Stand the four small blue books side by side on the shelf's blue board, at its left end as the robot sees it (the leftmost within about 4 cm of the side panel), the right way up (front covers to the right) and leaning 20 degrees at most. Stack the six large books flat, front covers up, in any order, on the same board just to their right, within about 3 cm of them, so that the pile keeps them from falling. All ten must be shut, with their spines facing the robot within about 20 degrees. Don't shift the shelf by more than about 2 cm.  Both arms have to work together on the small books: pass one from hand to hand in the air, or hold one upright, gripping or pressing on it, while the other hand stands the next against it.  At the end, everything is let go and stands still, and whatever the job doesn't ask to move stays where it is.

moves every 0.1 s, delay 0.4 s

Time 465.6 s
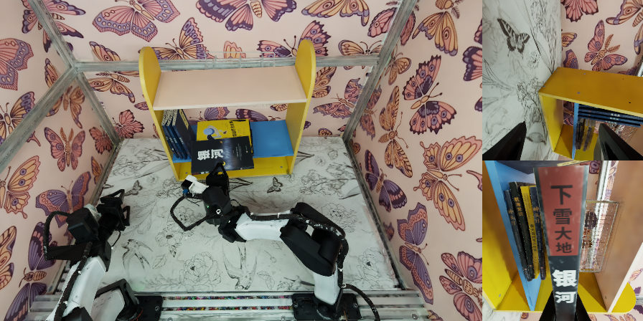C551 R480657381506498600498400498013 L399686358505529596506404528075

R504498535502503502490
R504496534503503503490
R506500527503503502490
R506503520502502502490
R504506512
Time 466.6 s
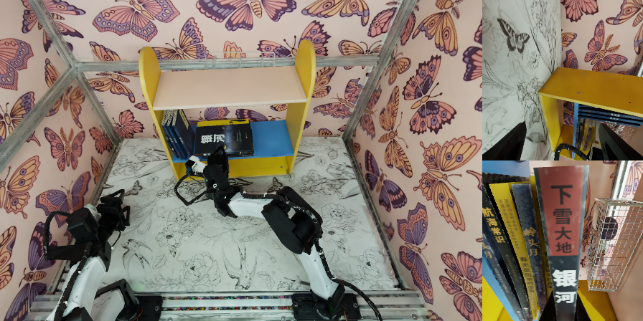C551 R479662401509498600499400498013 L399686358505529596506404528075

R505497504502501501522
R505498504502501501517
R505501503
R504504502
R501505501
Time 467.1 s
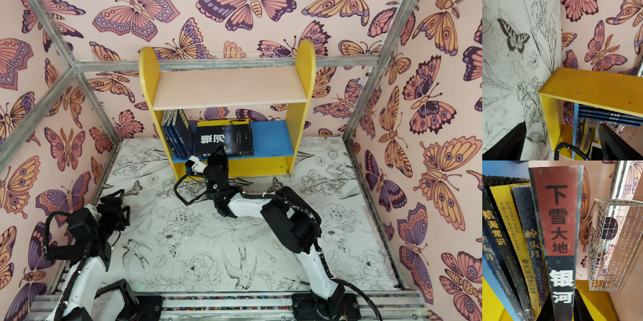C551 R479662401510496599501400496034 L399686358505529596506404528075

R501506500
R502505500
R502505497
R502505493
R502505492
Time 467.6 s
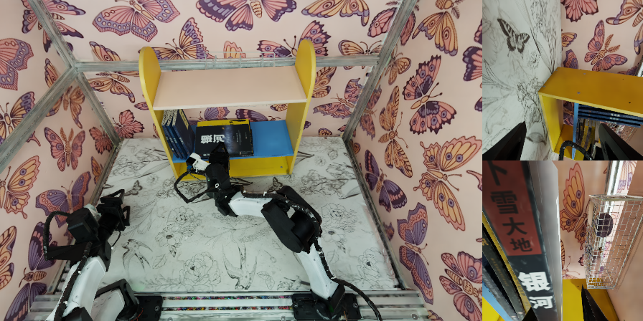C551 R480661402510495599502400495034 L399686358505529596506404528075

R501505489
R502502488
R501500488
R500498489
R500495490
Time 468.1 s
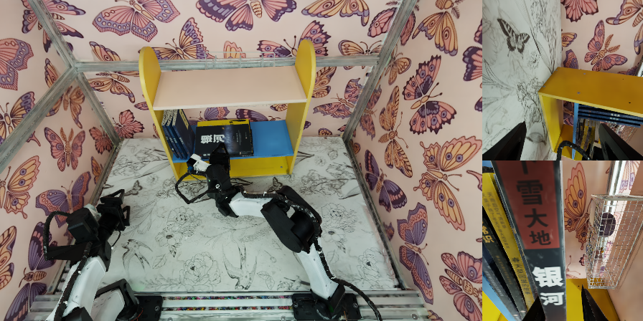C551 R481662402510495599501400495034 L399686358505529596506404528075

R501495491
R501495491
R501494492
R501490494
R502490497
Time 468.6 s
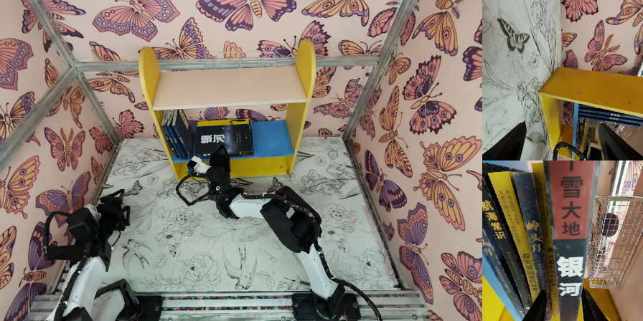C551 R481664401510496599500400496034 L399686358505529596506404528075

R502493499
hold
R500502501
R500503501
R500503501
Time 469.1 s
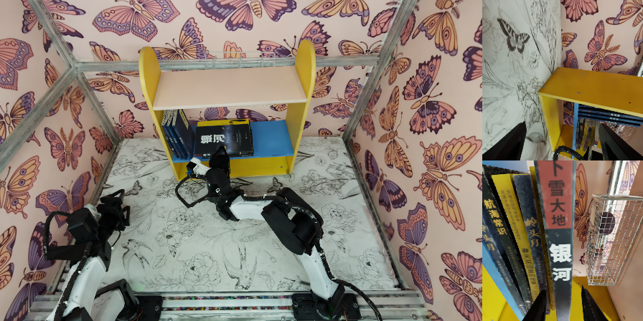C551 R481662399511495599501400495034 L399686358505529596506404528075

R500503501
R500503501
R500503501
R500503501
R500502501
R500502501
R500504499
R500506497
R500505497499500500488
R499502497500500501488
R499500498501499501494
R498499498
R498499498
R498497499
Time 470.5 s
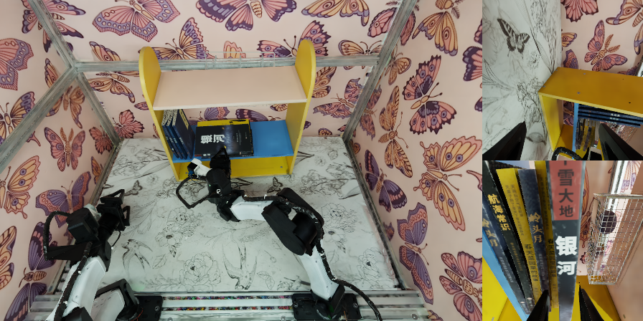C551 R481663398511496599500400496023 L399686358505529596506404528075

R498497499501500501492
R498498499500500501492
R498499499500500501495
hold
R498500500
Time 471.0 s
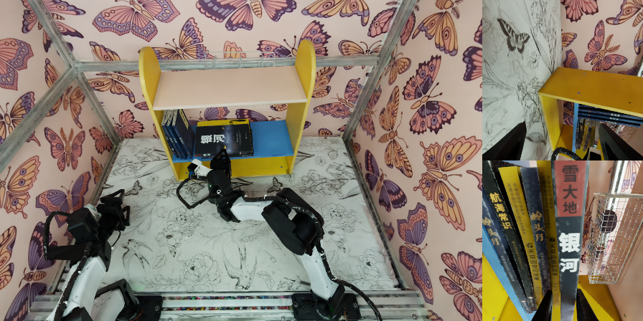C551 R482663398511496599500400496019 L399686358505529596506404528075

hold
R498500500500500500494
R499500500500500500495
hold
hold
hold
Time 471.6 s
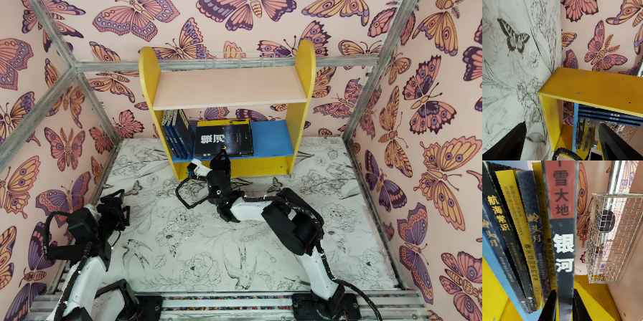C551 R481663398510495599501400495014 L399686358505529596506404528075

R499500500500500500505
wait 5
R499500504
R498500507500499500500
R498500510
R499500512
R500500513
R502500515
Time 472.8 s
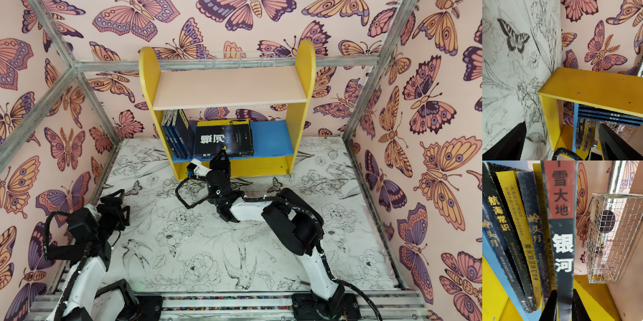C551 R481663398511496599501400496013 L399686358505529596506404528075

R502500515
R504500516
R505500514
R506500512
R506500510
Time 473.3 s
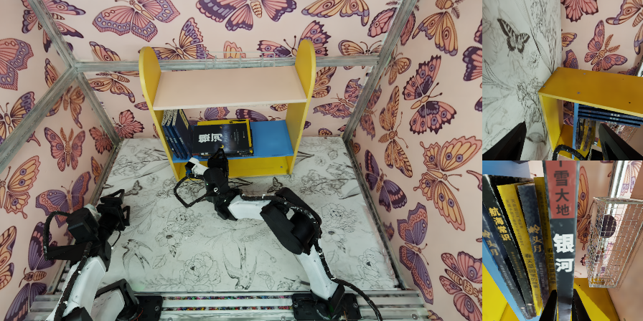C551 R479663400510496599500400496013 L399686358505529596506404528075

R506500509
R506500509
R506500509
R505500507
R504500504
R502500502
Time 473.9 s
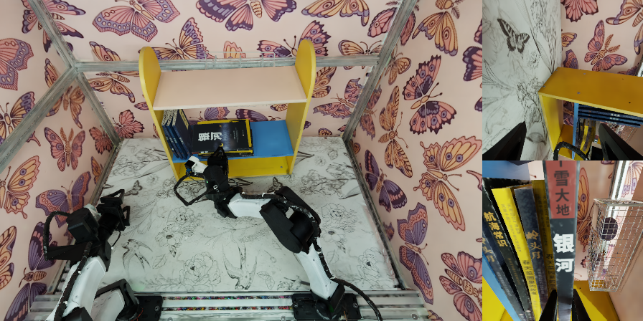C551 R479663401509497600500400497013 L399686358505529596506404528075

hold
hold
hold
hold
R501500500500501500523
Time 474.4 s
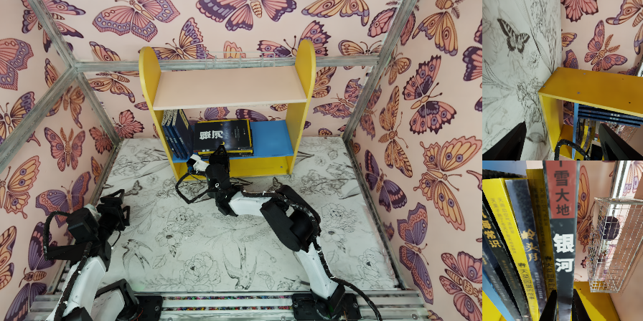C551 R480663403509496600500400496013 L399686358505529596506404528075

R501500500500501500523
R501501499500501500514
R500502498
R499504498
R499504498
